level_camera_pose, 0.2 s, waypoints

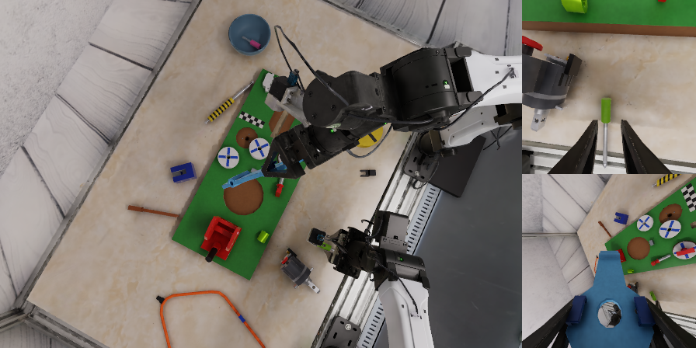R 40 525 90, -60 74 -29, 63 67 40, 82. L 176 792 -73, -37 92 10, 38 5 92, 29. Camera 845, 0 99 13, 100 0 0
R510631272440574471563567540082 L544698232463592510538505592029

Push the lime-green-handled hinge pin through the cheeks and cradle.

R510631272440574471563567540040 L542703232465593509541507591029
